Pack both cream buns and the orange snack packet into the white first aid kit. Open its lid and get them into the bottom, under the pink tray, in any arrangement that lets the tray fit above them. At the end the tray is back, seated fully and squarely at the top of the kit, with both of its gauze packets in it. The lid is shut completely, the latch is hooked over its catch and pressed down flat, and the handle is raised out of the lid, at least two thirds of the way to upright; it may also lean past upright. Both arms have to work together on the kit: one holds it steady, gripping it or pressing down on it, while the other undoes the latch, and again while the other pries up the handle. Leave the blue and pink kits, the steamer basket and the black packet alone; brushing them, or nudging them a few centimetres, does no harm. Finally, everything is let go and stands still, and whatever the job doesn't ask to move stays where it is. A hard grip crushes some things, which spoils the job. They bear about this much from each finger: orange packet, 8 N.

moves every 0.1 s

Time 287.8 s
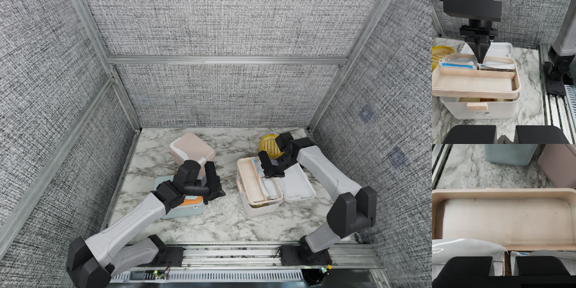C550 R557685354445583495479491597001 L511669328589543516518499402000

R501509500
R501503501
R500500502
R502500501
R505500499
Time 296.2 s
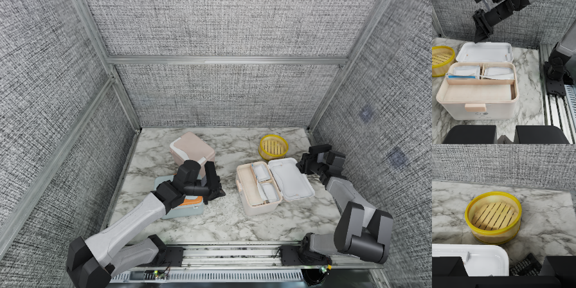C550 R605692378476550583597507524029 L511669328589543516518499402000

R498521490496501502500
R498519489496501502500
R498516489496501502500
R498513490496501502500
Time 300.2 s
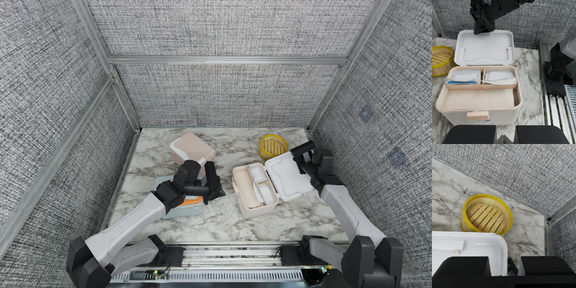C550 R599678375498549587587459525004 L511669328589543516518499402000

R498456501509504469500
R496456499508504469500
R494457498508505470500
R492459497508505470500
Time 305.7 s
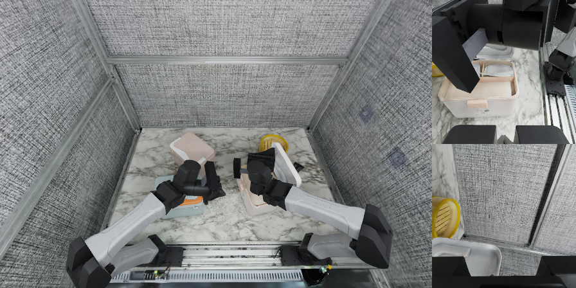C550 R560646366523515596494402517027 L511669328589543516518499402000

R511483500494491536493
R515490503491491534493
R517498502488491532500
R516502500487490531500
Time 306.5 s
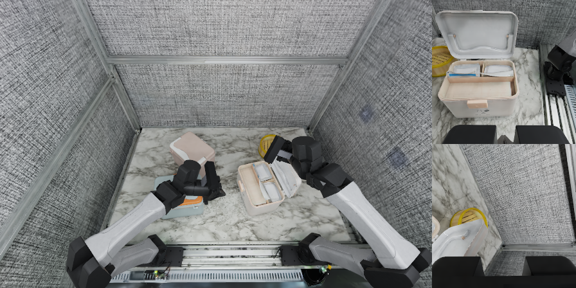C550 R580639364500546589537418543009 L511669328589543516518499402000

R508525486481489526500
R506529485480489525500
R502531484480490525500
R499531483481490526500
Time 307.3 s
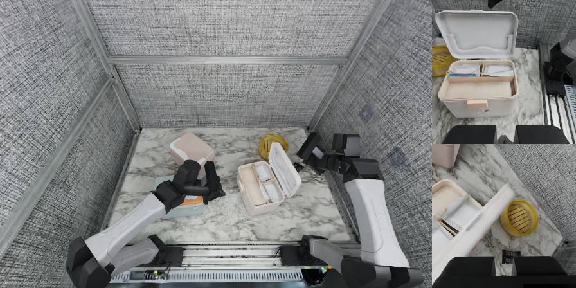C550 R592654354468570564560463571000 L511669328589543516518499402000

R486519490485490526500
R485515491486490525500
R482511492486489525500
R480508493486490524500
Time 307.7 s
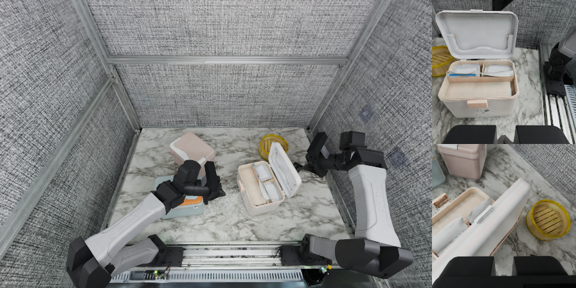C550 R589658351448571548560490580000 L511669328589543516518499402000

R473504495491491518500
R467502494495494512500
R464502490497496507500
R462504486495498506500
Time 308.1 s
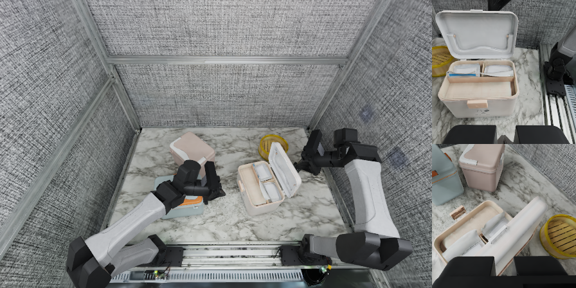C550 R580657352438566542552494585000 L511669328589543516518499402000

R463512480492499505500
R464519480489500503500
R466524480488500502500 L507509510500499501526
R470527480488500500500 L513518520500499501526
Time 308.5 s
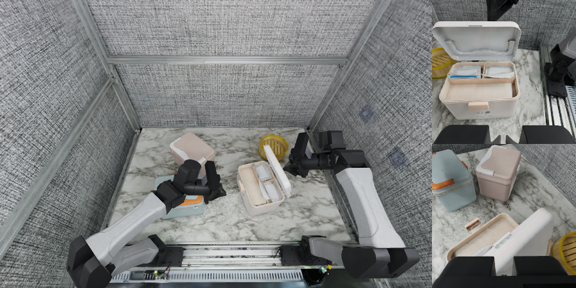C550 R567657349433564538545494589000 L512669329589542516518500402017

R481526483488502500500 L512521520499499501520
R483528484488502499500 L512527520498498502536
R482531485489502498500 L513529523499497502536
R485529485490501498500 L509528520498497503523
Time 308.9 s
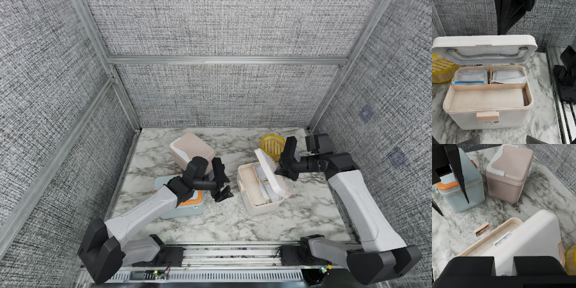C550 R560660346432565533540496591000 L518675337589541517519501402063

R489530486490502498500 L508534520497497504512
R491531487491502498500 L510532523498497502511
R492529487491502498500 L508529521498497502505
R506530485490501498500 L501523511497497503500
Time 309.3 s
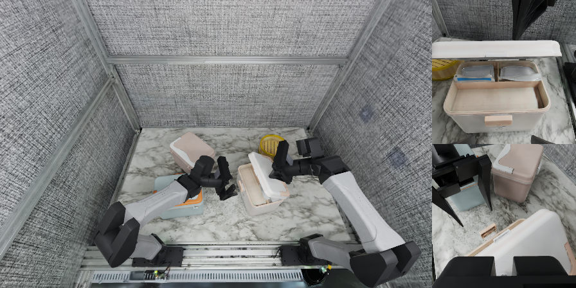C550 R555665345432567530538497593000 L522682343589542518520500402074

R517529484491500498500 L498513505498497502500
R518527484492499498500 L497508503498498501500
R516522485495498499500 L497509502498498502500
R513518486495498500500 L497509502498498502500
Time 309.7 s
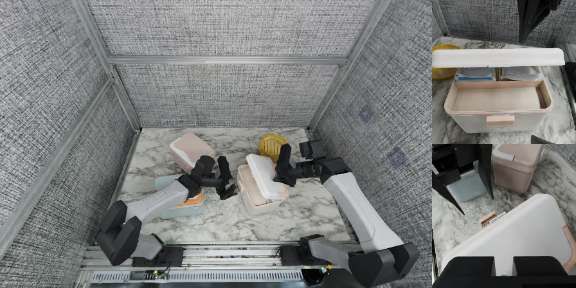C550 R561669343434570528538498593000 L522683344589542519520501402074

R513518486495498501500 L497509502498498502500
R511517487495498501500 L497508502498498502500
R509517487494498501500 L497507501
R507516487494498501500 L498504500
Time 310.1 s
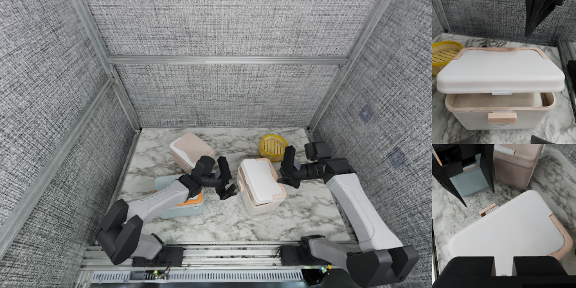C550 R565670342434570527536498593000 L522685344588544520522500402074

R507516488494498502500 L499502500
R507516488494499502500
R505516489494499502500
R502516489494500502500
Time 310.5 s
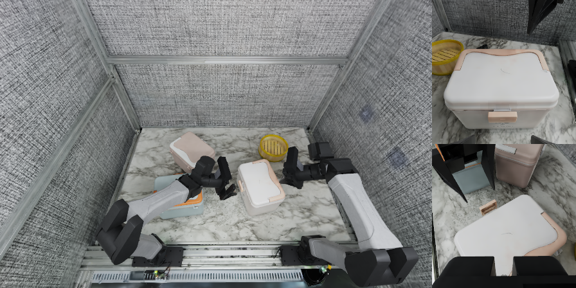C550 R567670342434570527534496594000 L522685344588544520522500402074

R500516489493500502500
R499515488492501502500
R500515489493501502500
R500515489492501502500
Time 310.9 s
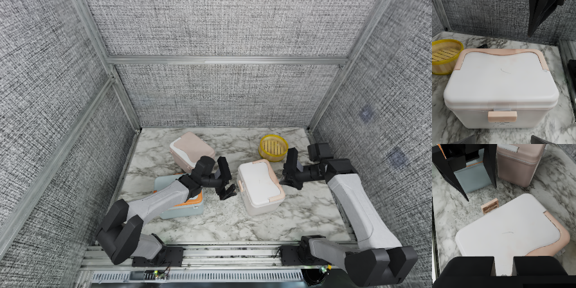C550 R567672340433570525534499594000 L522685344588544520522499402074

R500511491494501501500
R499506495497501501500
R499503497
R500501498
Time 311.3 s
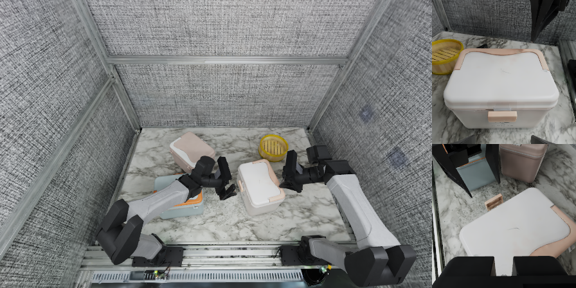C550 R567674339433571522534502594000 L522685344588544520522499402074

hold
hold
hold
hold
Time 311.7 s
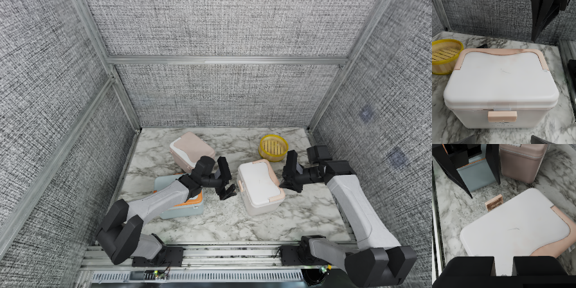C550 R567674339433570523534503594000 L522685344588544520522499402074

hold
R501507500
R502514500
R502519499499501500500 L505506501500499498500
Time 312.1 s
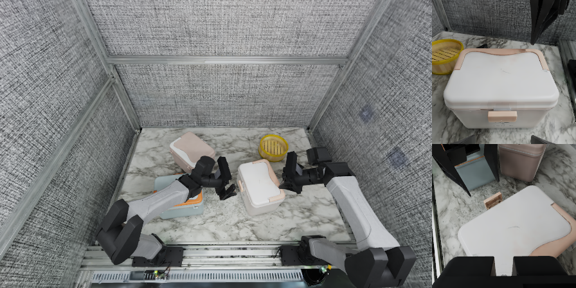C550 R567677339433570523535503594000 L522685344588544520522500403074

R502518499 L509512503500499497500
R501513499 L509516501499498498500
R502510499 L508518498
R503509499 L509513498499499500500
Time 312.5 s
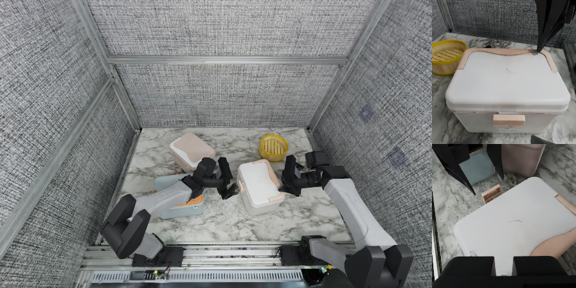C550 R568682338433570523536504593000 L524688347588541522525499403074

R503508498 L511508497
R502506499 L508507496
R502507499 L508506496
R503510498 L509504497
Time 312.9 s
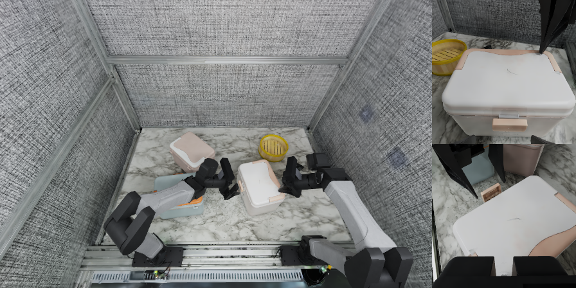C550 R568682338432569525537503593000 L526690347588542523525499403074

R504513497 L511502497
R505515497 L512499498
R505515497498499497500 L510496499
R505515497497499496500 L509493500502501498500
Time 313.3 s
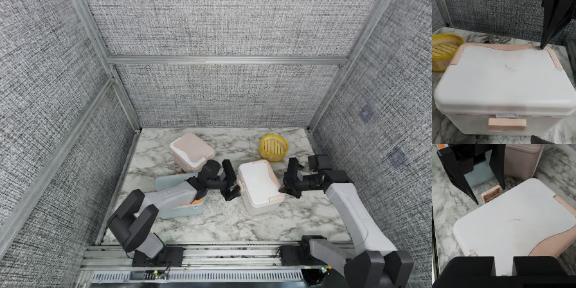C550 R568682338430567526537502593000 L527693347587543522525498403074

R505515497497499496500 L508491501502501497500
R505515497497499496500 L508491500502501497500
R505515497497499495500 L508492500502501498500
R505515497496499495500 L507492499
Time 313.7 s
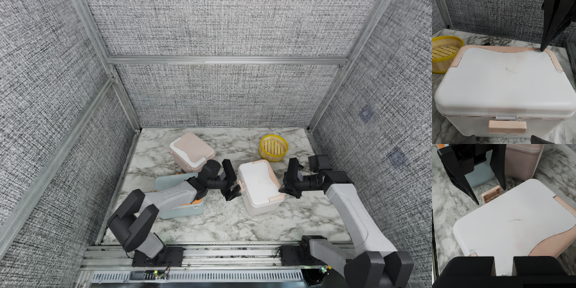C550 R568682338430567527537501593000 L528692347588542522525498403074

R505515497496499495500 L506493500
R505515497496499495500 L505493501
R505515498496499495500 L503494501
R505515497496499495500 L502497501
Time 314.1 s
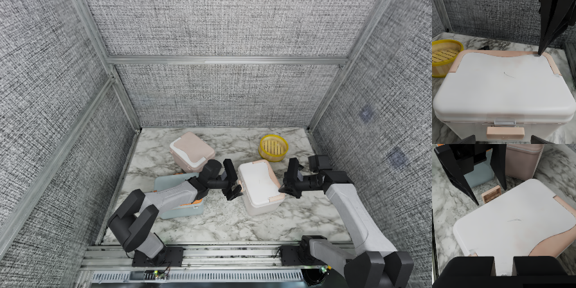C550 R568682338430567527537501593000 L529691347588541522525499403074

R505514497496499495500
R505515497496499495500
R505515498496499495500
R505514498496499495500
R505515497496499495500 L502500499500500500494
R505514498496499495500 L504499498500500500494
R505515498496499495500 L504500499500500500488
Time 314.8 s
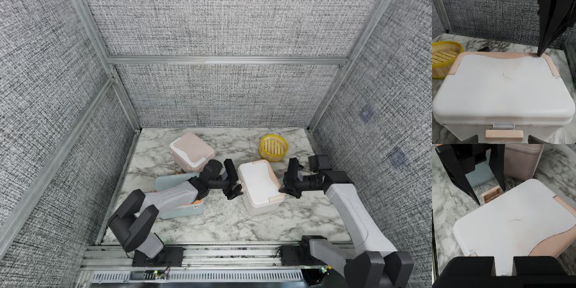C550 R568682338430567527537501593000 L530690346589541522524499403063

R505515498496499495500 L502500500500500500488
R505515498496499495500
R505514498496499495500
R505514498496499495500
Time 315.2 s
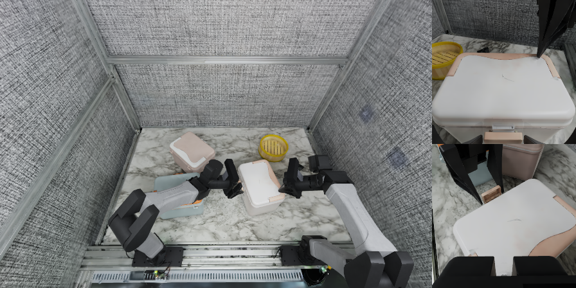C550 R568682338430567527537501593000 L530690346589541522524500403055

R505514498496499495500
R505515498496499495500
R506515498496499495500
R506514498496499495500 L499501500500500500494
R505515498496499495500 L499500500500500500494
R505514498496499495500 L500500500500500500488
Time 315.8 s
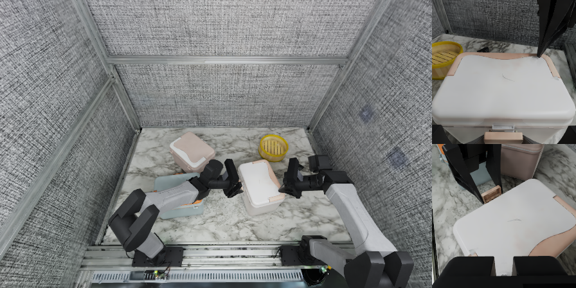C550 R568682338430567527537501593000 L530691347589541522525500403046

R505515497496499495500 L500500500500500500488
R505515497496499495500 L500500500500500500488
R505514497496499495500 L500500499499500500494
R505515497496499495500 L500501499499500500488
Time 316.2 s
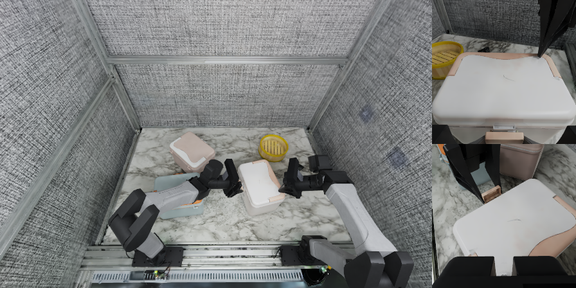C550 R568682338430567527537501593000 L530691347588541523525500403042

R505514498496499495500 L500500499500501500494
R505515497496499495500 L500500499499501500494
R505514498496499495500 L500501499498501507494
R505515498496499495500 L500501499496501513504
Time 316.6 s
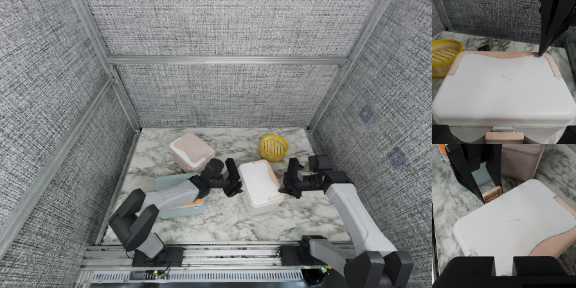C550 R568682338430566526536501593000 L530691347586546522524500403042

R505514498496500496500 L500501499496500517500
R506514498496500495500 L500501499495500518500
R506514498496500495500 L500502499495500518500
R506514498496500495500 L500502499495500518500
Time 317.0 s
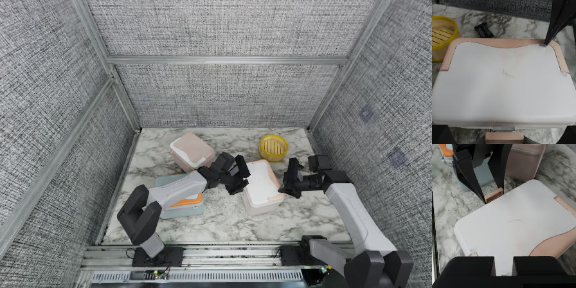C550 R568682337429566526536502593000 L530691347574565518524500403042

R507514498497500495500 L499502498495500519500
R507514498497500494500 L499502498495500519500
R506514498496500494500 L499502498495500519500
R507514498496500494500 L499502499495500519500
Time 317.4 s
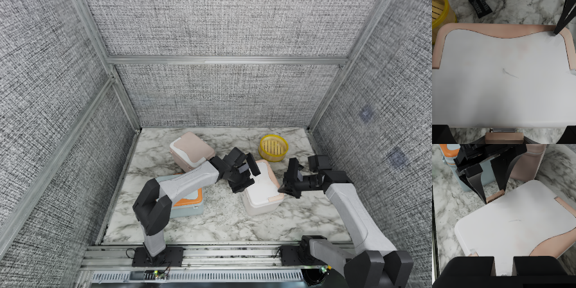C550 R568682337429565526535502593000 L530691347556581514524500403042

R508514498496501494500 L499505499496500515500
R508514498497501494500 L499508499498499511500
R507514498496500494500 L499511498498500508500
R507514498496500494500 L499510498498500506500
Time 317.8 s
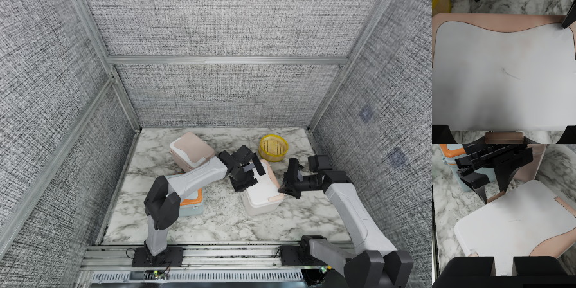C550 R568682337429565526535502593000 L530691347547588511524500403042

R507514498497500494500 L499510499499500504500
R508514498497501494500 L500508498
R508514498496501494500 L499506498
R507514498496500494500 L499506498
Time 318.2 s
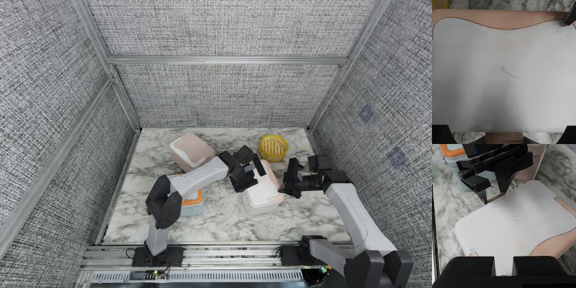C550 R568682337429565526535502593000 L529692347546588511524500403042

R507514498496500494500 L499506498
R507514498496500494500 L499506498
R508514498497501494500 L499505498
R508514498497501494500 L499504498
R508514498496500494500 L499503498
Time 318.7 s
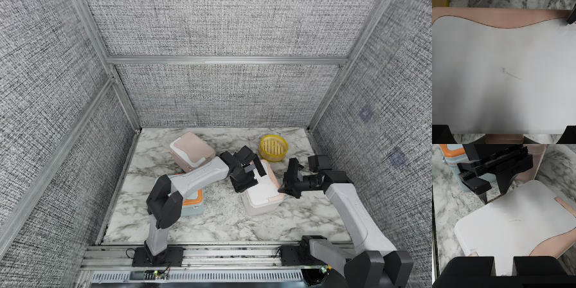C550 R568682337429565526535502594000 L530693347545589511524500403042

R507514498496500494500 L499503498
R507514498496500494500 L499503498
R507514498496500494500 L499502498
R507514498496501494500 L499502499
R507514498497501494500 L499502499
R508514498496501494500 L499502499
R508514498496501494500 L499502499
R508514498496501494500 L499502499
R507514498496500494500 L499502499
R507514498496500494500 L499502499
R507514498496501494500
R508514498496501494500
R508514498496501494500
R508514498496501494500
R507514498496500494500 L501504500500500499500
R507514498496500494500 L503506500500500498500
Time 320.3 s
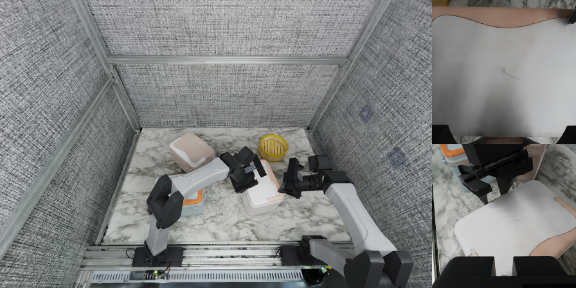C550 R568682337429565526535502594000 L530694347545588511524500403042

R507514498496501494500 L503506500500500497500
R507514498496501494500 L502506500
R508514498496501494500 L502505499
R508514498496501494500 L503506500501500493500
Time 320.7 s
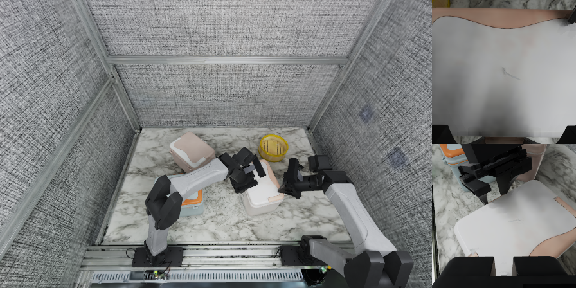C550 R568682337429565526535502594000 L530694347547587513524501403042

R508514498496501494500 L504506500502500486500
R507514498496501494500 L505506500503501482500
R507514498496501494500 L505506500503501481500
R507514498496501494500 L506505500503501479500
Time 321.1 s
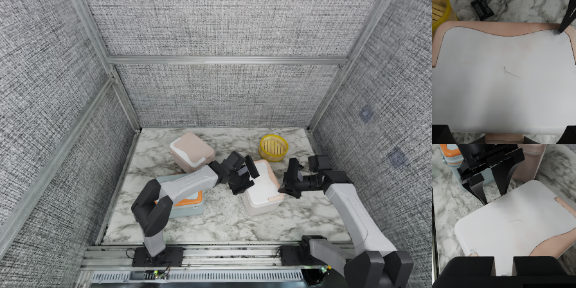C550 R568682337429566526535501593000 L531695347565574518526501403042

R507514498496501494500 L506505499503501479500
R507514498496500495500 L505504498503502479500
R506514498496500495500 L504503498503502479500
R506514498496500495500 L503503497501502486500
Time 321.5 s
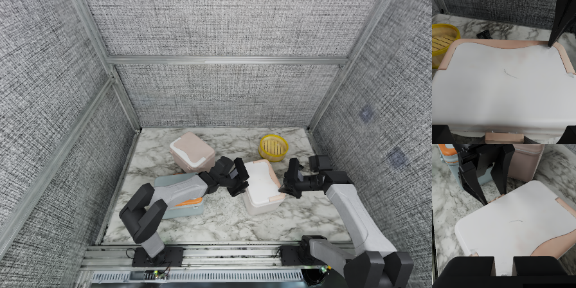C550 R568682338430566527536500593000 L533695348581554522525501403042

R505513497496500495500 L501503496499501494500
R505513497495500495500 L500503496
R505514497495500495500 L500503497
R505513497495500495500 L500503497
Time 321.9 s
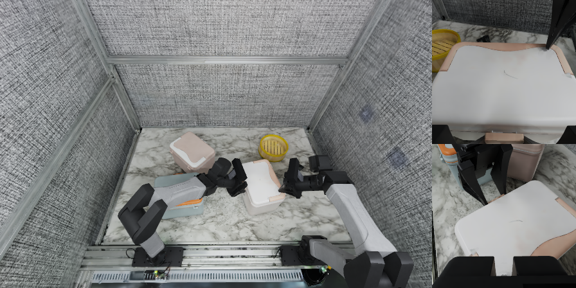C550 R568682338430566527536500593000 L533695348583551522525501403042

R505513497496500495500 L500503497
R505513497496500495500 L500503497
R505513497496500495500 L500503497
R505514497495500495500 L500503497
R505514497495500495500 L500503497
R505514497495500495500 L500501498499500500525
R505513497496500495500 L500499500500500500525
R505513497496500495500 L501498501500500500516
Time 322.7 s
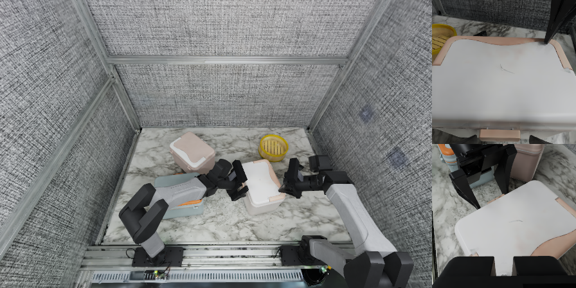C550 R568682338430566527536500593000 L533697347582553520524499403068

R505513497495500495500 L501491505
R505514497495500495500 L497488505502499500500
R505513497495500495500 L493488504501499502500
R505513497496500495500 L492485504502499503500
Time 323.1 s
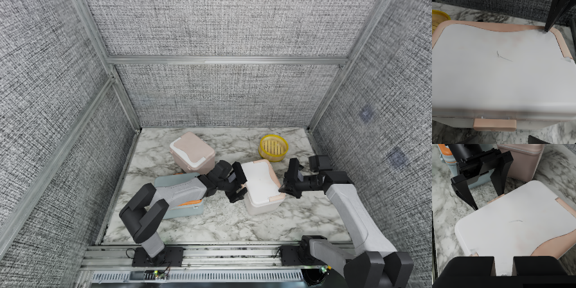C550 R568682338430566527536500593000 L530701344579559517524495403067

R505513497496500495500 L493478507504499502500
R505513497495500495500 L494472511506500500500
R505514497495500495500 L497466514508500498500
R505513497495500495500 L501461516509500496500
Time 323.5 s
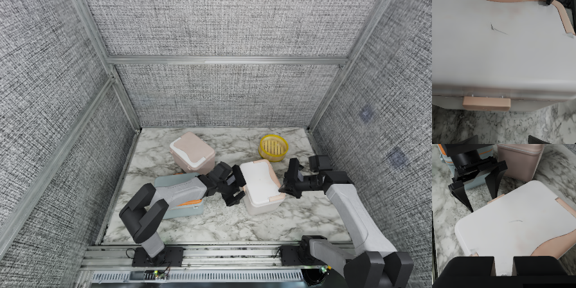C550 R568682338430566527536500593000 L526705341573567512524492403067

R505513497496500495500 L505459518510499494500
R505513497496500495500 L507460519511499493500
R505513497495500495500 L507461519511499493500
R505514497495500495500 L506462518510499493500
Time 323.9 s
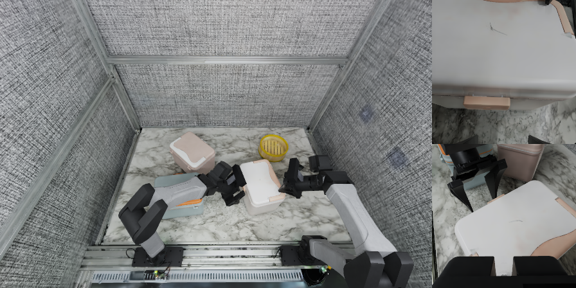C550 R568682338430566527536500593000 L525704341572568512523492403067

R505513497496500495500 L506462518510499493460
R505513497496500495500 L507462518510499492460
R505514497495500495500 L506468516508499493464
R505514497495500495500 L502482511505499496486
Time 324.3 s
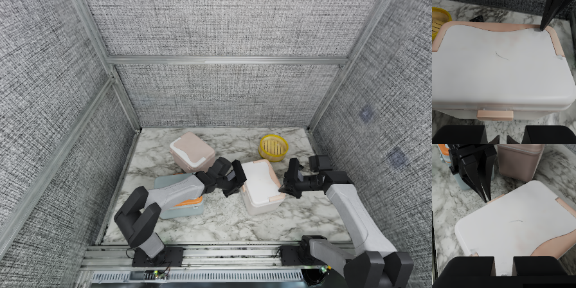C550 R568682338430566527536500593000 L527695344576562517523498403013

R505513497495500495500 L500495506502499499505
R505513497496500495500 L499502501
R505513497496500495500
R505513497495500495500
